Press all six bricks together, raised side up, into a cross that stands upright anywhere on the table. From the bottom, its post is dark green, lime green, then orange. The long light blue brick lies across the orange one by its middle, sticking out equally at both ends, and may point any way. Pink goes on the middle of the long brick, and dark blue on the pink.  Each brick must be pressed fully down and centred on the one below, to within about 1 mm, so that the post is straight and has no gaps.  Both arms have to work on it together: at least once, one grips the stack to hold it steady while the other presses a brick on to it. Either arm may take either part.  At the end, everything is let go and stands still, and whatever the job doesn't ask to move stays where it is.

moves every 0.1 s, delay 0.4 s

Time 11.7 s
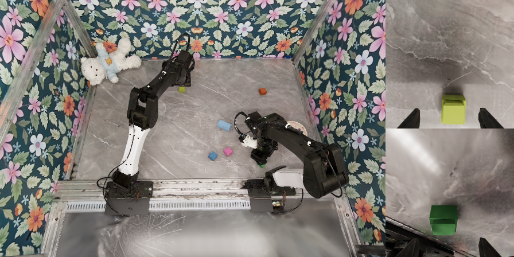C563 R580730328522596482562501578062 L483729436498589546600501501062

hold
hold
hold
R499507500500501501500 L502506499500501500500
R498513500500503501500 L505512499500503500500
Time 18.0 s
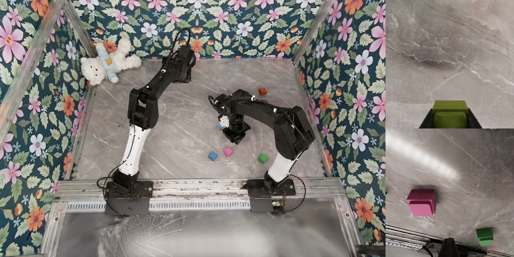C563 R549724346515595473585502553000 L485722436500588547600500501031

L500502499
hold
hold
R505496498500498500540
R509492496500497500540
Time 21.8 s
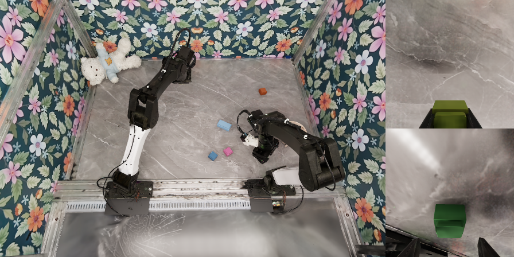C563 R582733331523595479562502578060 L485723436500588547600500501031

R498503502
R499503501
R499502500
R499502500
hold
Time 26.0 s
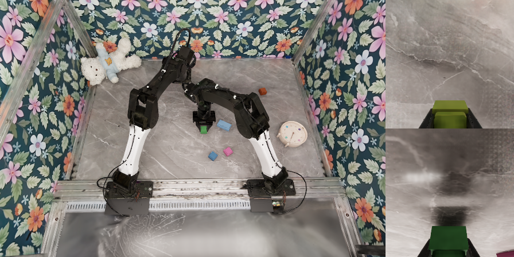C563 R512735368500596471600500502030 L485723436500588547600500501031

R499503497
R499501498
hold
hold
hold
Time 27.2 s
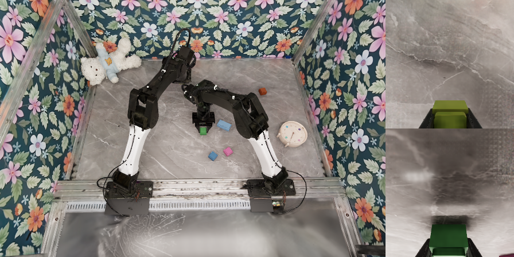C563 R512737367501595470600500503046 L485723436500588547600500501031

R504460497
R505471495
R510477497500500499500
R512476501
R527475517506498501500
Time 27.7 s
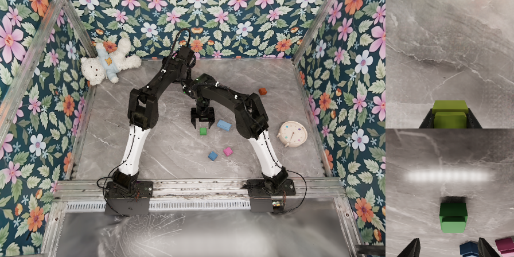C563 R510728369500596471600501503060 L485722436500588547600500501031

R542474530510496502500
R562475545514494502500 L502494495
R574478554517492502500 L504487490
R576484558519489502500 L510484472
R575488559520487502500 L515482457
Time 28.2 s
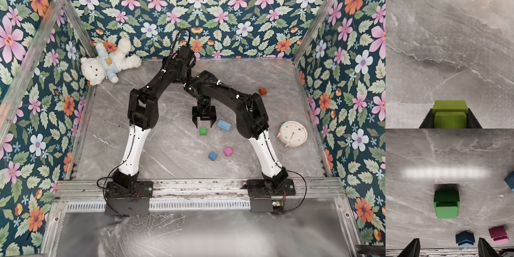C563 R514725368502595468600499503060 L485722436500588547600500501031

R573490559521485501500 L522488439499499500490
R572489561521485501500 L528492434
R572487562522485501500 L530500430502497499490
R572486562522485501500 L529506430502496499490
R572487563522485501500 L527509432502495499490
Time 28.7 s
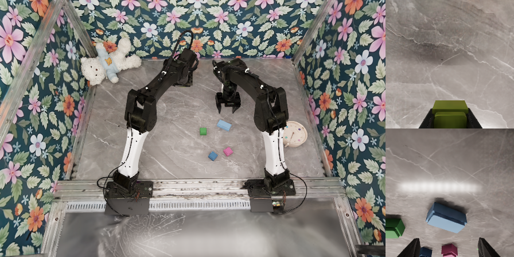C563 R545723390499598483600502506060 L489718423499590545600501499031

R571488566522485501500 L526510432502494499490
R567493564520485501500 L523511436502493499490
R563500559517486501500 L521512439502493499490
R546508545514487501500 L513519457502493499490
R531511534512489501500 L507525472501493500490
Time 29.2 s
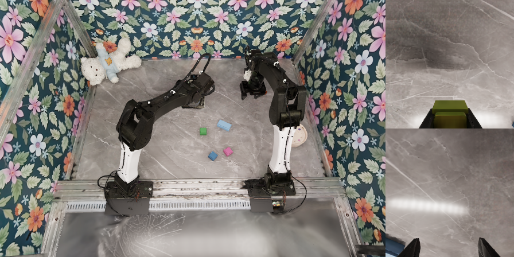C563 R571722408497600500599503514060 L501718393499590544600503496031

R514511522509491501500 L501525489501493500490
R503510517507492501500 L497522501501494500490
R499506511505494500500 L497518504501496501490
R500504508504496500500 L497515503501497502490
R501501507504497500500 L497512503500498503490
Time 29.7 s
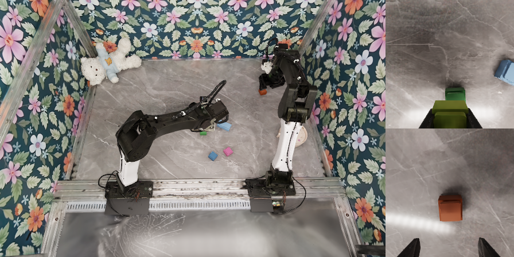C563 R595727425495599515597502523060 L510724370500589545600501498031

R500499507504498500500 L496512502499498503490
R500498506503498500500 L495513501499498504490
R500497506503498500500 L496513501499498504490
R500496506503498500500 L496513501499499504490
R501497505 L497511500499499503490
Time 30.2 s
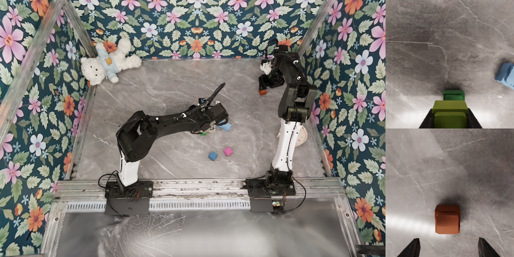C563 R594730426494599516596502526060 L510725371501588547600499501031

R501497503 L498506500
R501497502 L499502500
R501498501
R501498500
R501498500
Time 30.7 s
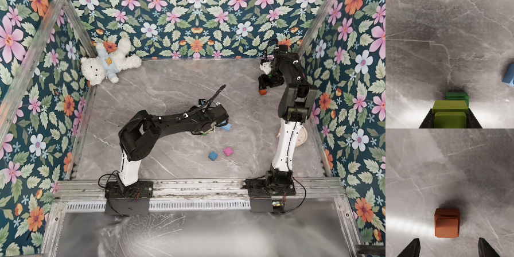C563 R594730427494598518596501529060 L509728371497589546600502502031

R500498500
R500498500
R500498500
R500498500
hold
R500498500
hold
R499505502500502500500 L503502501498501500490
R498512503 L506503503497501499490
R498521503 L506502503497501499490
R498530501 L506498503498501498490
R498531499 L507493503499501497490
R498526499 L507492502499501497490
R498520501 L507492502499501497490
R498516500 L507492502499501497490
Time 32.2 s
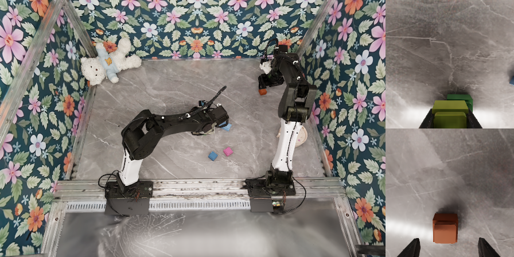C563 R594731428494598520596500528060 L509731371495589545600504503031

R498515498498502500500 L505494502
R498515497497502500500 L502497501
R498515496497502500500
R498513496497501500500
R498513496497501500500
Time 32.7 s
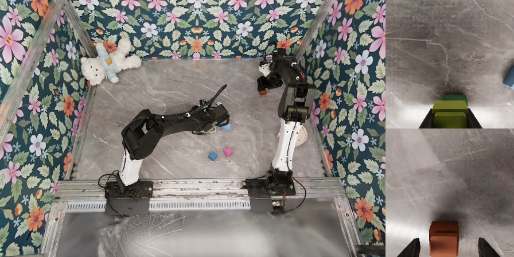C563 R594735429494597522596500528060 L510730372497589545600502502031

R499510497
R500505498
hold
R501498500
R501498500
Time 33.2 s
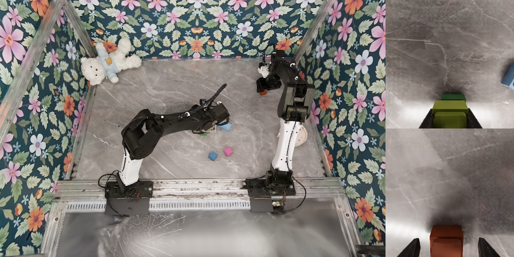C563 R593738428493598519596501527060 L511730372498590544600501502031

R501498500
R501498500
R501498500
R500498500
R500498500
R500498500
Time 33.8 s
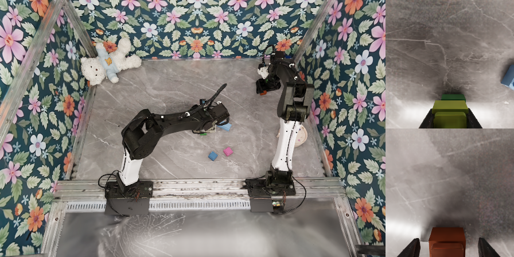C563 R594739428494598519596501526060 L511730372498590544600501502031

R500498500
R500498500500500500460 L501502499
R500498500500500500460 L502504497
R500498500500500500460 L503507496
R500498500500500500471 L503510496
R500498500500500500471 L502509496
R500498500500500500471 L500510496
R500488500 L499510496
R500477500 L499510495
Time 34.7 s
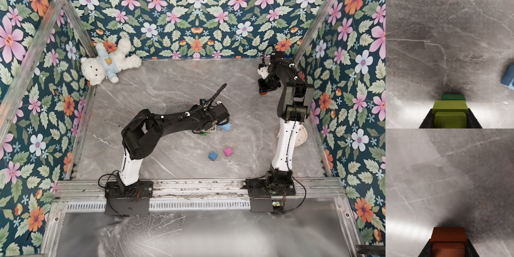C563 R594739428494598519596501526029 L511730372498590544600501502031

R490456492501501500490 L498510495
R481438485502503500490 L498510495
R460436465502506500490 L498510495
R444438450502509500490 L498507497
R433456438501512500490 L499503499
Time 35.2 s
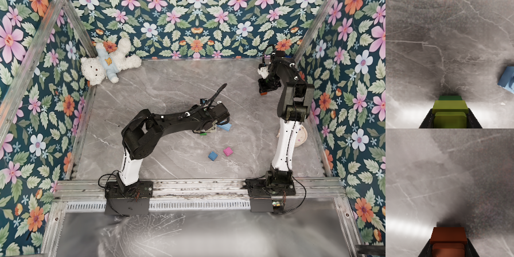C563 R593736427494598517597501526029 L512730372499590544600500502031

R432473438501514501490
R439487443501516500490
R447493450502517500490
R458494463504517500490
R466495471505515500490
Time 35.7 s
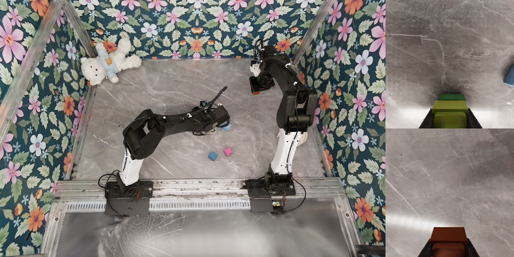C563 R570716407495598518598501522030 L511732371498590543600501502031

R479497483505513501490
R488500491505511500490
R496499499504509500490
R500496503504506500490
R501494505504504500490
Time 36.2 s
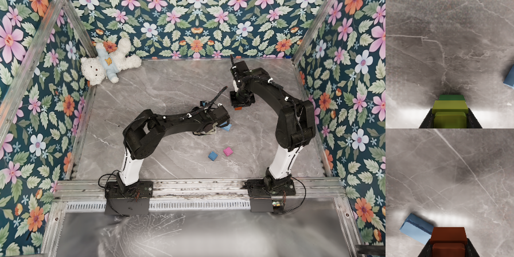C563 R551716389498599516599500512030 L511732371498590544600501502031

R501494504504502500490
R501494504504502500490
R501494504504501500490
R501495503503501500490
R501496502
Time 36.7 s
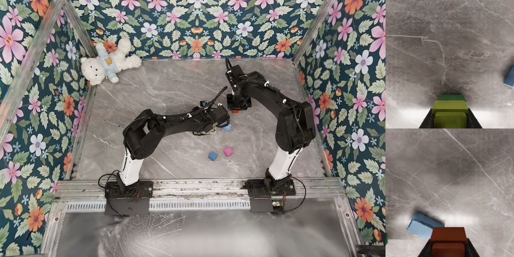C563 R549717387499599517600500504030 L511732371498590544600501502031

hold
hold
hold
hold
L500500498
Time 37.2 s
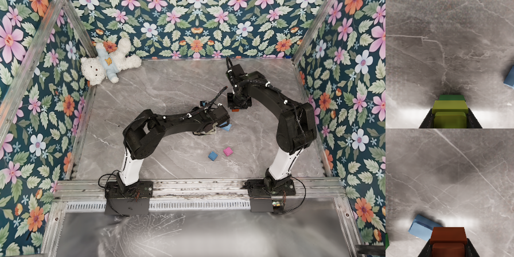C563 R549716388499598520600500503030 L511732371498590544600501502031

L501500497
L501500497
L501499498
L500500500
hold
L499501500
L499502500
L500504501
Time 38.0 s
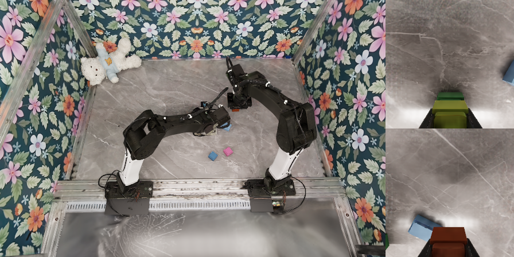C563 R549716388500598520600500503030 L512732370498590544600502501031

L501505501
L501507501
L501510501
L501510500
L500509500
L500509500
L500508499
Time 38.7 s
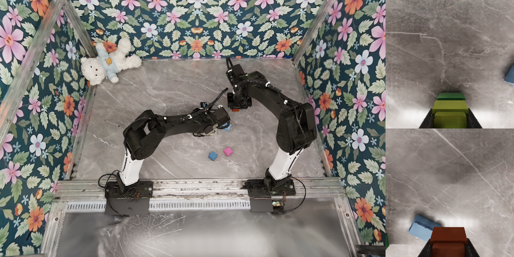C563 R549716388500598520600500503030 L512733370498590545600501502031

L499509499
L499509499
L499508499
L499508499
L500505498
L500504498
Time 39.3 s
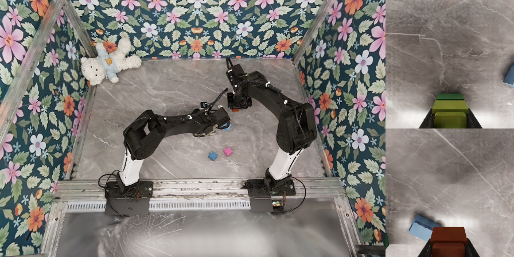C563 R549716388500598520600500503030 L512733371498589545600501502031

L500504498
L500504498
L500504498
L500504498
L500504498
L500504498
L500504498
L500504498
L500499498498500500531
L500495498498500500531
L500482498499500500527
L501463500
L504446503502500497500
L506434506504500496500
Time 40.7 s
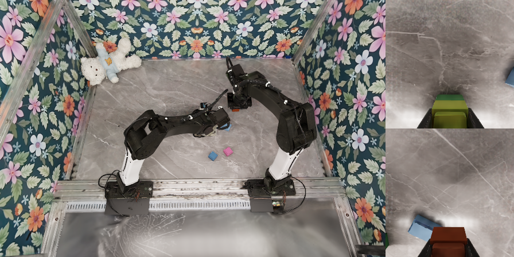C563 R549716388500598520600500503030 L512736370497590543600502502060

L505435505504500495500
L502440503504500496500
L497446503505502496500
L494450505505504496500
L485452511509513495500
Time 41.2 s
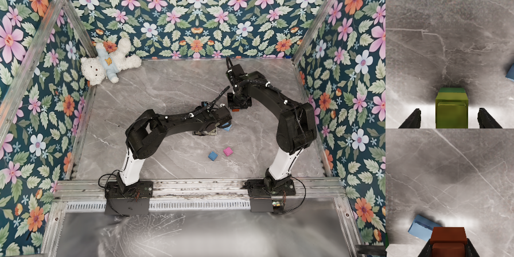C563 R549716388500598520600500503030 L512729370496591541600504502060

L479453517512522494500
R495498497 L469460524515531493500
R489496495 L470465530518538491500
R472494486 L474472533520544489500
R457493480 L479474534522548486500
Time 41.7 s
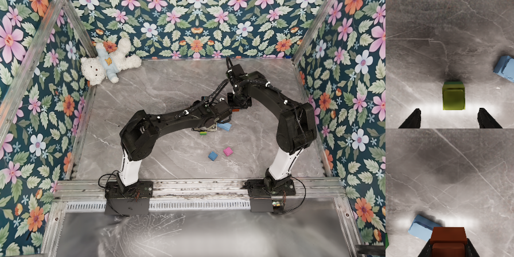C563 R549716388500598520600500503030 L509721370497591542600505496060

R442493474 L484475536524551483500
R435494472502503501490 L486474536525553481500
R437499474502505500490 L490471534526552480500
R441506476501507499490 L492468531526552479500
R459517485501508498490 L499469524524546481500
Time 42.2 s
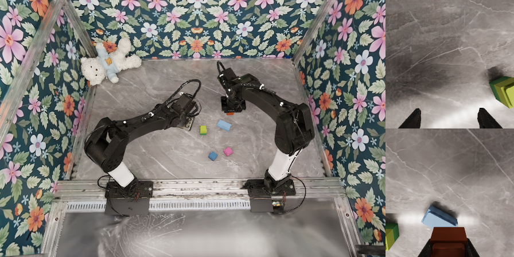C563 R537715380499598518600500508030 L486724378523587543589499454060

R474523492501508498490 L501475517521541484500
R489522501502507498490 L507476512518531487500
R496521506502506499490 L510472513518524489500
R499517506502504498490 L509470511515516492500
R500512507502503498490 L508471511514511494500
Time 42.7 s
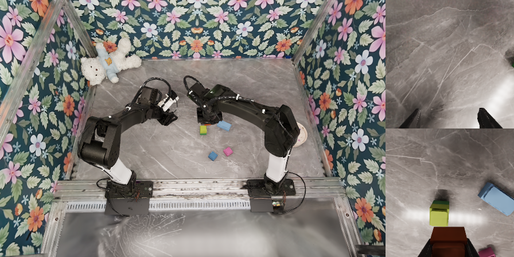C563 R514717368497598519600501509030 L475728387558575533558491419060

R499509507502503498490 L507471511512507495500
R500508506502502498490 L505473511510504495500
R501508505501502498490 L504474512510503496500
R501509505501502498490 L504474512510503496500
R501508504 L503476511509502497500
